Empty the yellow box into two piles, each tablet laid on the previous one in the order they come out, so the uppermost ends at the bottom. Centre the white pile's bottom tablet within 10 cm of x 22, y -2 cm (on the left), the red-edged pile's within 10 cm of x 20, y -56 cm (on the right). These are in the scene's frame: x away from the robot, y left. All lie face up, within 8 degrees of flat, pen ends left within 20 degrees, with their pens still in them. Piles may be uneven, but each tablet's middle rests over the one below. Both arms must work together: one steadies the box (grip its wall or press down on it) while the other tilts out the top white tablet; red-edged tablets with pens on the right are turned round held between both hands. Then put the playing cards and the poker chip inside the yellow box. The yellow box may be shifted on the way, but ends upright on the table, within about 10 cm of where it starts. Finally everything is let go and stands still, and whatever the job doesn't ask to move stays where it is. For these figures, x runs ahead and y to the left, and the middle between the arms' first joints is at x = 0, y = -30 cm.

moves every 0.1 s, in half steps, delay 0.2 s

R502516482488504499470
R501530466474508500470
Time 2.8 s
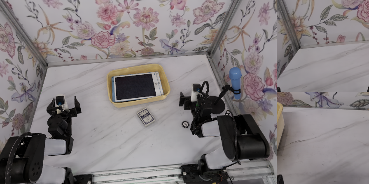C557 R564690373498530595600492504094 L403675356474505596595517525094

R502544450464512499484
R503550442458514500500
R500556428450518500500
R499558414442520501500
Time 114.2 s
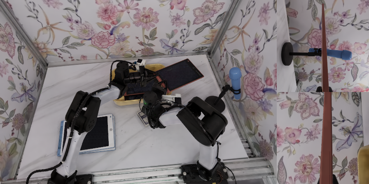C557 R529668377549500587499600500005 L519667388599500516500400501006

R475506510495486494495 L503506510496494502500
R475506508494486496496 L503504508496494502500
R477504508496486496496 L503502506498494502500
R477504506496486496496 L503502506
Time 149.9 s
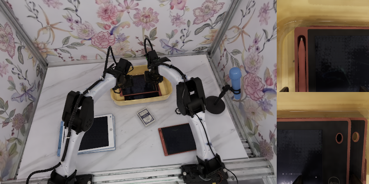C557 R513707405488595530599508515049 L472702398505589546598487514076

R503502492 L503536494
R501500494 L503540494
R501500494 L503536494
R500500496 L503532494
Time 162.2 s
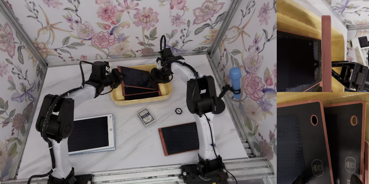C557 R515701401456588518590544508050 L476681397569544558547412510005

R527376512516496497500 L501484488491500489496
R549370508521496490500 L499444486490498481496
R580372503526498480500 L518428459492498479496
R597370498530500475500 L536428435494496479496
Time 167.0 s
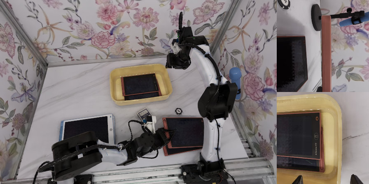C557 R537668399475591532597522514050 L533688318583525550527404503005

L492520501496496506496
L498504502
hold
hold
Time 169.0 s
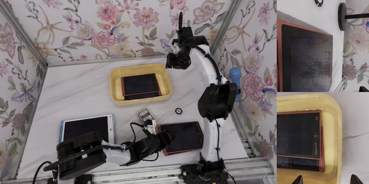C557 R537668399475592532597522514050 L535696317576542549543410510076

L454530494494500552500
L431538490493500558500
L426534492495500558500
L420522493496500552500
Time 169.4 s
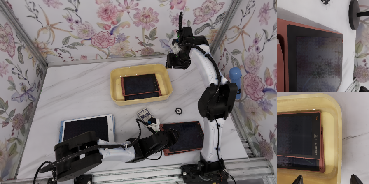C557 R537668399475592532597522514050 L533698316567558547560421513076

L412516492496500548500
L420484491496502544500
R502500502 L432456492497502540500
R492506505502502496500 L440448521499502534500
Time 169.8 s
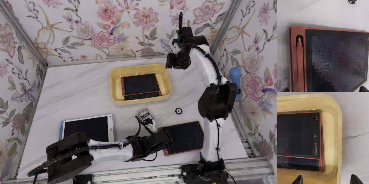C557 R537668399475592532597522514050 L524699314554572544575435514076

R479512508503502494500 L438452547499502530500
R473518512503502492500 L428470566499502530500
R465524513503502492500 L425478574497502530500
R459524515503500492500 L432476566498506526500
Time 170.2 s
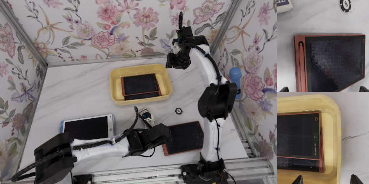C557 R537669399477592532597520512050 L520688320547576544580442514076

R458518516505500492500 L438468563498508524500
R473508516506502495500 L452478540498508518500
R473506514506502495500 L452482542498506518500
R473508514506502495500 L450490548498506520500
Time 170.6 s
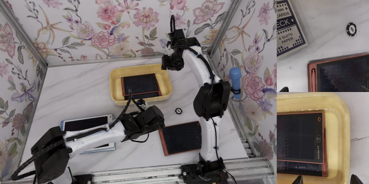C557 R531673400479593531598517513050 L513683332541580545585449514076

R465514515506502495500 L444484565498504520500
R469514513504500494500 L453492554498502518500
R469514513504500494500 L453508552496504520500
R469510515506500495500 L451526552494504526500
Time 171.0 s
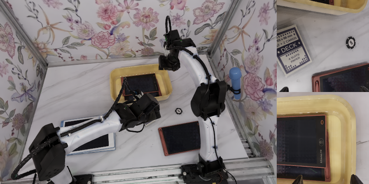C557 R528675401482593532598515513050 L507676342538579547586451513076

R467512515506502495500 L446528566494504526500
R471510512504500494500 L451524556494502522500
R469514513504500494500 L451522556494504522500
R471516514504500494500 L453524556494504522500
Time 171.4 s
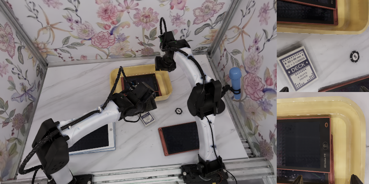C557 R524677403483593532598513513050 L502675351532582548589457513076

R469520511504502494500 L450524568494504524500
R473516508504500494500 L451528552494502522500
R475520510504500494500 L449530552494504522500
R475520514504500496500 L449530554494504524500
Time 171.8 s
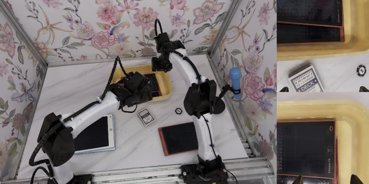C557 R520680404485593532598511514050 L497674362527583549592462513076

R474526518504500496500 L446528572494502524500
R477522514 L451528554494502520500
R481526508 L447532552492502521500
R485526509 L445532552492502523500
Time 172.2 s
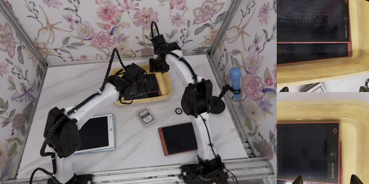C557 R518684405487594532599509514050 L492674372522584550594468512076

R487532509 L444530571494502524500
R490528505 L445534552494500522500
R490528503502498498500 L443540551494500522500
R492530503 L445540554494502522500
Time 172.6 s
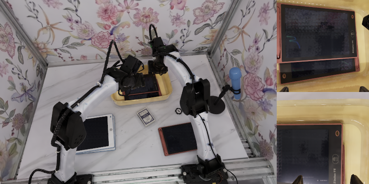C557 R517688406487594532599509514050 L487674382518584551596473512076

R494540501500498498500 L445536574496502522500
R494534499 L445538557494500520500
R494530503500498498500 L443556551492498519500
R496538504 L448572546492500517500
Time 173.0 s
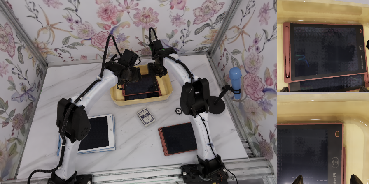C557 R517692406487594532599509514050 L483675392514584553597477511076

R498550500496498498500 L453580552495500514500
R500554496494498496500 L457588536493500511500
R500546498 L464582523491498509500
R502538496 L473572510491500507500
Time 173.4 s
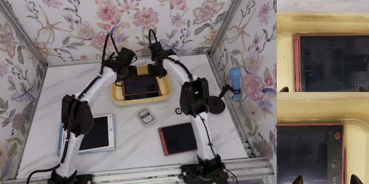C557 R517696406487594531599509514050 L478683398510585551598482511076

R502532496498498498500 L480572502492500505500
R502526498 L478576498489500507500
R500518500 L478570498490500505500
R500520498498498498500 L478558500492498505500
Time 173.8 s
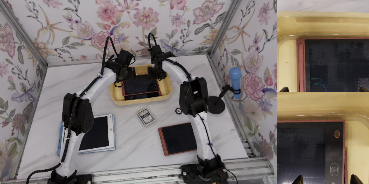C557 R517700406488595530599508513050 L476688399509586550598483511076

R500522496 L478558500492498505500
R500524496 L476560498490498505500
R501524494 L474562498490498505500
R499522494 L474560498490498505500
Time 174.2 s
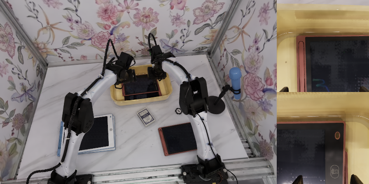C557 R517700406488595530599508513050 L476691399509586550598483511076

R499520494 L476558498490498505500
R498516496 L478550498490500505500
R500516496 L480548496490500505500
R500516496 L480548496490500505500
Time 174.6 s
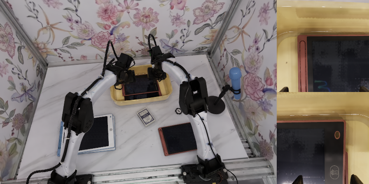C557 R517701406488595529599508513050 L476692399508586550598484512076

R500514496 L478548496490498505500
R500508500 L480544496490498503500
L486530495492500503500
L496510496
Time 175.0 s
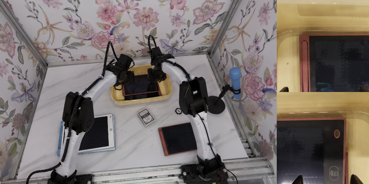C557 R517703405488595529599508514050 L474697399507588547598485513076

L502498496
L504494496
L502494496
L502494496
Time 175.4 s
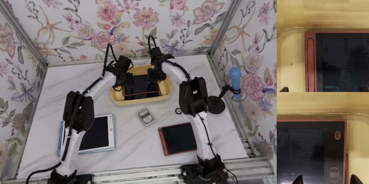C557 R517703406488595529599508514050 L473699399506589546598486513076

L502494498
L504494498
L504492500
L504492502
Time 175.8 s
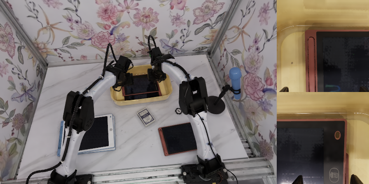C557 R517703406488595529599508514050 L473699399506589545598487513076

L502492502
L502492504
L502492504
L502492504
L502494504
L500496502
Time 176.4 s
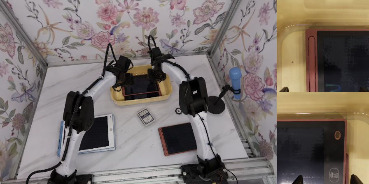C557 R517703406488595529599508514050 L473699399506589545598487513076

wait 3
R502504498
R502510498
R502516498498500500500
R502514502
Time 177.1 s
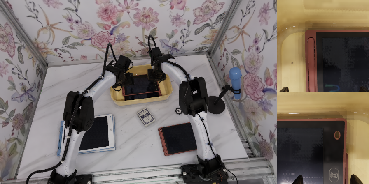C557 R517704405489595529599508514050 L473699399506589545598487513076

R501514506
R502516504
R502518504
R502518504
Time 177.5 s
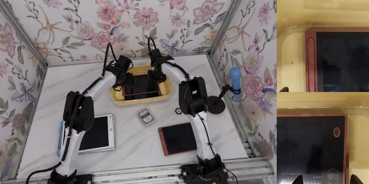C557 R518707404489596527599507514050 L473699399506589545598487513076

R501516506502500500500
R501512506
R504512502
R504512502
